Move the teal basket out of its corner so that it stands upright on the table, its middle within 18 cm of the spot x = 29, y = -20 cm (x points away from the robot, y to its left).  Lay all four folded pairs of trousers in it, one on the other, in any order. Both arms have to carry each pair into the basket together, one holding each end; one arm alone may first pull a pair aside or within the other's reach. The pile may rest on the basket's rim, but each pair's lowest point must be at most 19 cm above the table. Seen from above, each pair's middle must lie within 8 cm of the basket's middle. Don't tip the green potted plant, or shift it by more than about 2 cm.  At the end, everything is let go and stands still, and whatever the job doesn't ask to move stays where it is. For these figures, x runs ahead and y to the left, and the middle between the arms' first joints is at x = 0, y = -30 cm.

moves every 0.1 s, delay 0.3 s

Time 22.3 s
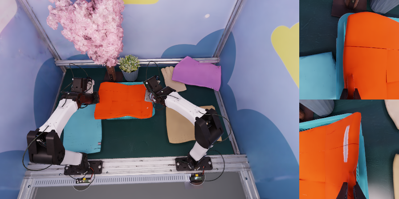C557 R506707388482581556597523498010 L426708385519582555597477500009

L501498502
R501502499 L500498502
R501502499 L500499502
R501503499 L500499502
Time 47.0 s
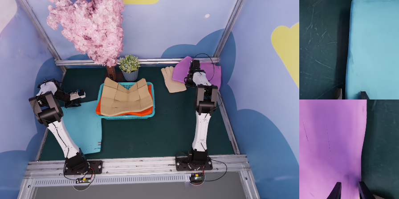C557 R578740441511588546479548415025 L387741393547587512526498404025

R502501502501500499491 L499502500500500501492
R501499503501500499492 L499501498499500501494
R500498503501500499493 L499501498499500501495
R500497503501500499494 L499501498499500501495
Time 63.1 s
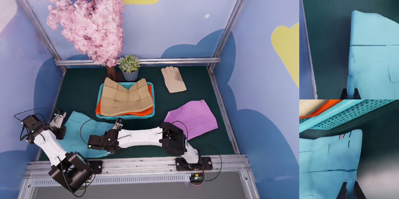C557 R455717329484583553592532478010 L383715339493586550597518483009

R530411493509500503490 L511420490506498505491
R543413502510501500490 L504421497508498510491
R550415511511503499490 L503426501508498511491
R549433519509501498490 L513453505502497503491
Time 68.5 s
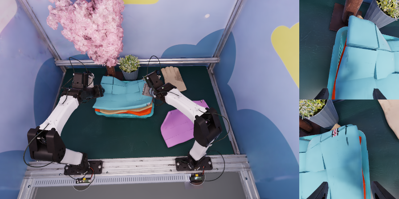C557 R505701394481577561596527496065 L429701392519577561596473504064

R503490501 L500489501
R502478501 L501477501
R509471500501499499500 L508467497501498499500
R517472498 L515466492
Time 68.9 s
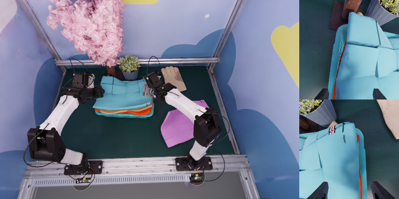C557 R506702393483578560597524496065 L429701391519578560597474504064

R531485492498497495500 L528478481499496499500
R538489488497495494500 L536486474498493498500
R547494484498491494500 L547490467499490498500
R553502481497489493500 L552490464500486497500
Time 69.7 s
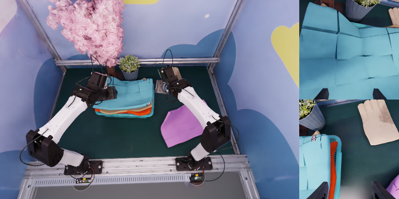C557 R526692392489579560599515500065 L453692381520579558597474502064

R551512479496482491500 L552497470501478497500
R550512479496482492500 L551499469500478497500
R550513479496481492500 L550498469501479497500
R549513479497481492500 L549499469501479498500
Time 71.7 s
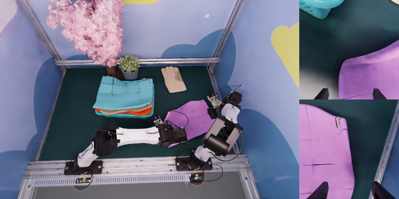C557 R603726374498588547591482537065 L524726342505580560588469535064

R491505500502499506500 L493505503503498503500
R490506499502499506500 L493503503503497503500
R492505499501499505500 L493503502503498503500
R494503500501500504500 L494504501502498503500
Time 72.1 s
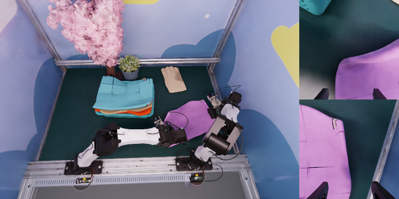C557 R604727376499587549590480538065 L526728343507579561587466535064

R497501501 L495504500
L496503500
L497501500
L499500500
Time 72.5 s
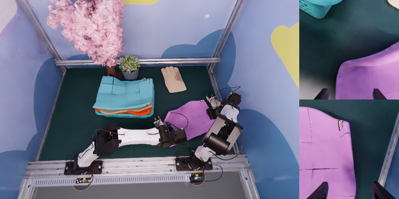C557 R602728376495586551591483539065 L525728343505578563587465536064

hold
hold
hold
R505510499499502500494 L500510503500503499494
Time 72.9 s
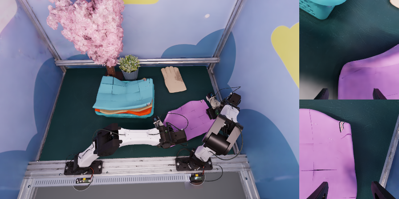C557 R601729376494586551591483538065 L524729343503578563587467536064

R508520498499504500494 L500520507500505499494
R508526498499504500488 L501524507500504499488
R506525500500502499488 L509516506500503496488
R506512503502501497488 L512506506500502494488
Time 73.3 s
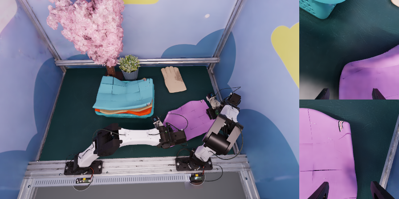C557 R602730376494586551591484537061 L523732343502578563588468536060

R507504504502500496488 L509505504499502496488
R507502502501501496488 L505504503499502498488
R505502500500501497488 L504502503499501499488
R504503499499500498488 L503503503499501499488
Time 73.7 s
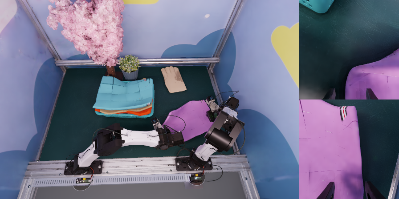C557 R602737375493586550593487535044 L523737344505577563589468533043

R502503498498500498488 L502503503499501499488
R500504497497500499488 L502502502499501499488
R499503497498500500488 L501502501498501500488
R498503497498500500488 L501502499498501500490
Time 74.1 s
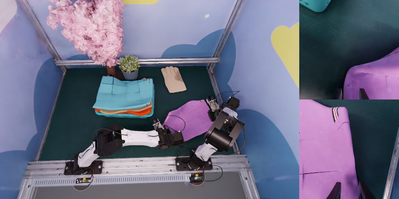C557 R604737376496585552592483534026 L523737344506577564588466533024

R498503496498499501490 L501501499499500500492
R496504495497499501491 L502500499499500499494
R494503495497499502494 L502500499499500499495
R494503496498499503495 L503500499499500499495
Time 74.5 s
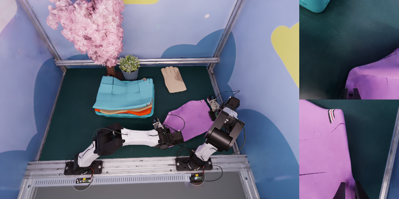C557 R605736377498585553592481533014 L523737345506577563589467532009

R495503496498500503495 L503499499500500499504
R495502496498500503504 L503499499
R494502497498500503500 L503499499
R495502497498500503500 L503499499
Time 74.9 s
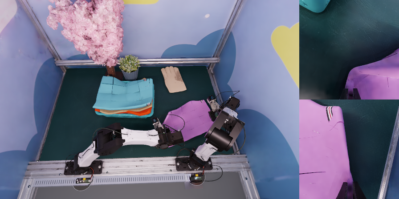C557 R606737376499585553592480534010 L523738345505578563589468532009

R495502497499500503500 L504499499
R496502497 L504499500
R496502498 L503499499
R496501498 L503499500
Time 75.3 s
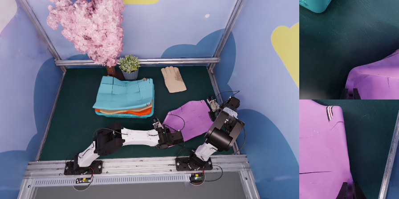C557 R605737376499585552592481534010 L523738345505578563589469532009

R496501498 L503499500
R496501498 L503499500
R497501498 L503499500
R497501499 L503499500
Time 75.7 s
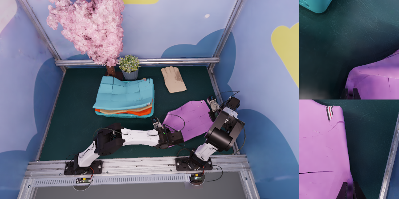C557 R605737376499586552592481534010 L523738345504578562589469532009

R496501499 L503499501
R496501499 L503499501
R497501499 L503499501
R497501499 L503499501
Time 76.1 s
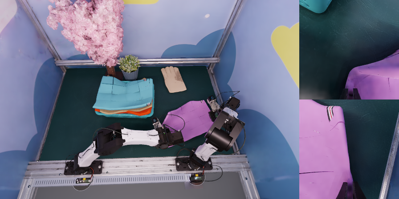C557 R605737376498585552592481534010 L523738345504578562589469532009

R497501499 L503499500
R496501499 L503499500
R496501499 L503499500
R497501499 L503499501
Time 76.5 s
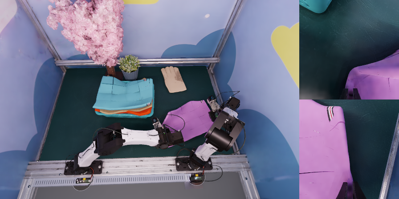C557 R605737376498586552592481534010 L523738345504578562589469532009

R497501499 L502499501
R496501499 L502499501
R496501499 L503499501
R496501499 L503499501
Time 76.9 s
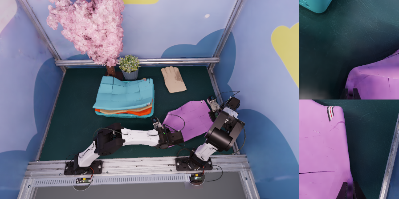C557 R605737376498586552592481534010 L523738345504578562589469532009

R497501499 L503499500
R497490499499500501490 L503488500500500498490
R497479499 L502477500
R498458500 L502455501501499496492
R499439503502500499490 L502436501501500494492
R501421507504501497490 L503416503503500489492
R503412511506501495490 L498403504504500487492
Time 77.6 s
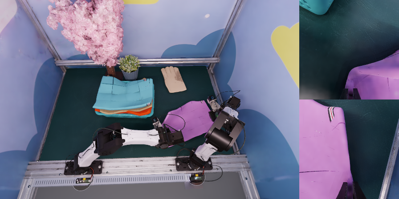C557 R605735375497587549592484535010 L522736345503578562590471532009

R506408515507501493490 L493398505505500487492
R510403520510502491490 L487403505505500489492
R514398525513502489490 L482410503505501492492
R516397526514502487490 L480414502505501495492
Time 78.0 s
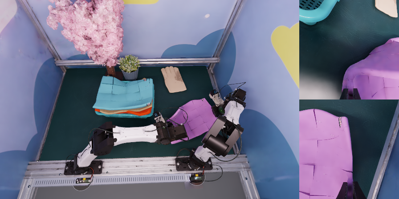C557 R602718372492590543592491537010 L528716346514575564585457532009

R515402525513502487490 L478415502505502495492
R513409525511503488490 L477416503505502496492
R507423524511504489490 L468432504503504500492
R502433523510505491490 L462444506502504504492
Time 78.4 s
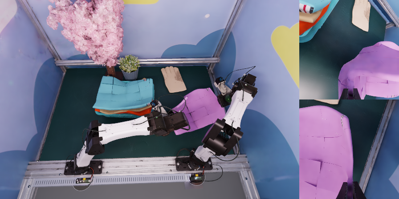C557 R601695373493590544592489538010 L529693349523569568576443532009

R490450521509506494490 L450470511500506512492
R483459522509508496490 L441478514498508516492
R471470523509511498490 L427486520497510519492
R465473526509513499490 L417486524497512519492
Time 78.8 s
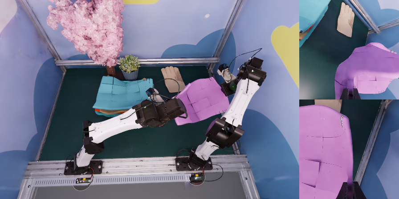C557 R598672377494590543592488537010 L526668352532562571569433528009

R461475527510515500490 L411488526498513520492
R460474526511517501490 L412487527499513519492
R460475524511519501490 L415490527500514519492
R459475523512519501490 L415494527500514520492
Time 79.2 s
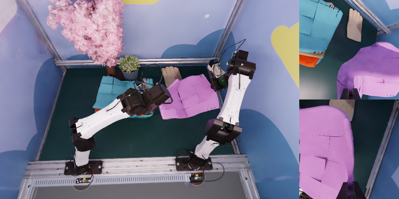C557 R582670379488592538594499534010 L509666361528570565579444527009

R458474524513519502490 L415495527501514518492
R457474525514520503490 L415494527502514516492
R456474527514520504490 L415492526503513514492
R454475529514520505490 L417490526504513513492
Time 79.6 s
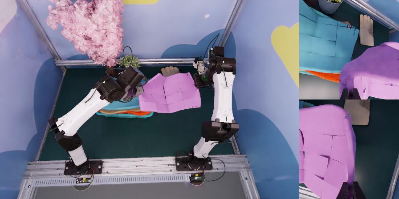C557 R561670381483592534596509525010 L486665372525577559587456520009

R451477532515520507490 L419491526505513512492
R449479532515519508490 L420493526505513512492
R446484529516518507490 L420498520505512510492
R444488528517517506490 L422503516506511509492
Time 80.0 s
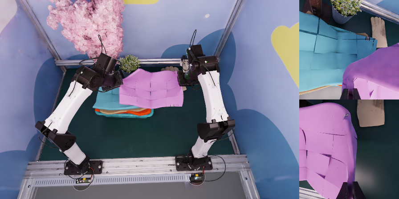C557 R541669381480592534598517512010 L462666383525580554593464511009

R451497531518515504490 L433515515506509508492
R460507536517513502490 L444521514507507507492
R475521543517512501490 L462527516509505505492
R484527548519510501490 L472531517511504504492
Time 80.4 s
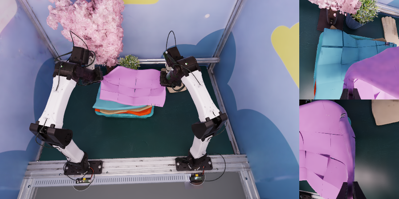C557 R520672381477591535597523503010 L438669390526583550595469503009

R492526545520509502490 L482533513511502504492
R494517543524507504490 L486530509511501504492
R493501540525506507490 L489520507512499503492
R490489540527505509490 L491512505511498502492
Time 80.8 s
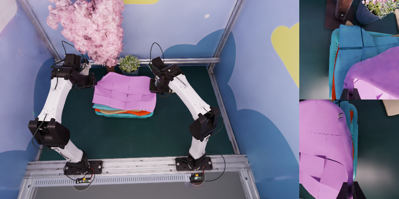C557 R512690382483594530598519496010 L428686393527585546596470498009

R488476541526505509490 L492500504509497501492
R488474539523504508490 L493493503507497501492
R489473537521504508490 L493493500505497501492
R489473534520504508490 L493494497503496501492
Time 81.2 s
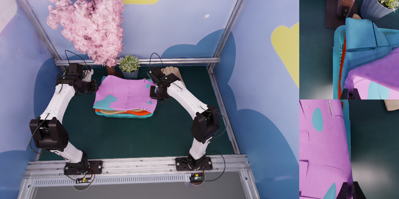C557 R513702383486594532599516495010 L426697395527583549596473494009

R489474533519504507490 L493495496502496501492
R489473532519504507490 L493495495502496501492
R490473531518504507490 L493495495501496501492
R491474529517503507490 L494497495500497501492
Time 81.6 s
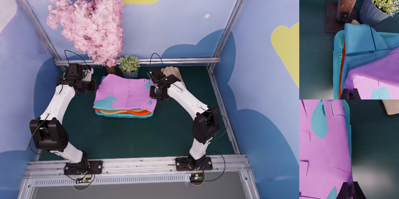C557 R513703384486593535598517495010 L426697396527581552596473492009

R492476526516503507490 L495498496
R493478523514503506490 L496501496
R493484518511502505490 L497502497
R494491514507501503490 L499502496
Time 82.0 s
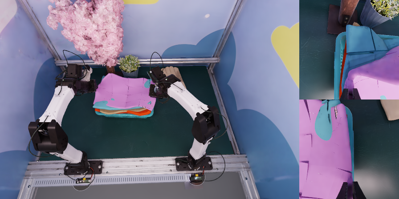C557 R512701387484590540598519496010 L425695396526580555596473494009

R495495510505500502490 L500502497
R497497507503500501490 L502502496
R498498505 L502502496
R499499504 L503501497
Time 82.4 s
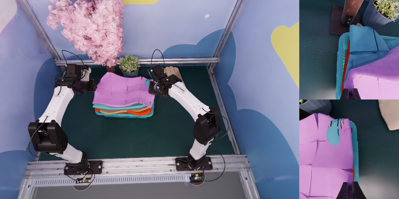C557 R510697390481586547597524495010 L424695396524580555596474497009

R499499504 L503501497
R500499504 L503501498
R500499503 L502501498
R500500503 L502501498
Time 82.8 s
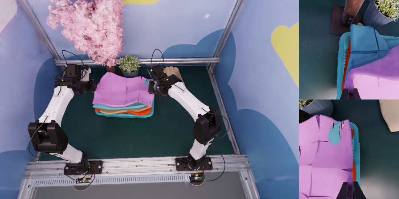C557 R510696391481585548597525495010 L424695396523580555597474497009

R500500503 L502501499
R500500503 L502501499
R500500502 L502500499
R500500502 L502500499
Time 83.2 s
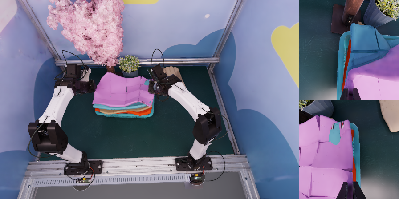C557 R510696391480585549597525496010 L424695396523581554597474497009

hold
hold
hold
hold
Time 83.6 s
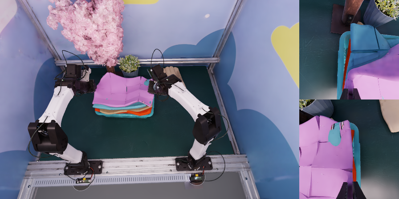C557 R510696391480585549597525496010 L424695396523581554597475497009

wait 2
R500499500500500500540 L501500500501500499540
R500499500500500500540 L501499500501500499540
R500501498499499500540 L501499501501500499540
R499505492495497500517 L500500503501499499518
R500507490494497500511 L500501504501498499511
R499507490495497500500 L500501504
